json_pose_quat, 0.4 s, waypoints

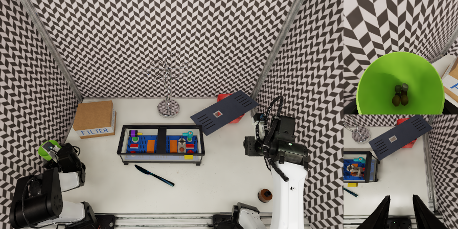R 235 -344 268, 58 0 -82, 0 -100 0, 46. L 273 512 125, 49 84 -23, 86 -50 0, 79. Camera -119 -37 889, 63 0 -78, 0 -100 -1
{"right": {"position": [0.235, -0.344, 0.268], "rotation": [0.000, -0.953, -0.001, -0.303], "gripper": 0.046}, "left": {"position": [0.273, 0.512, 0.125], "rotation": [0.310, -0.679, -0.390, -0.539], "gripper": 0.079}}

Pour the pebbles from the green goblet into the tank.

{"right": {"position": [0.234, -0.344, 0.268]}, "left": {"position": [0.278, 0.464, 0.170], "rotation": [0.293, -0.765, -0.269, -0.507], "gripper": 0.073}}
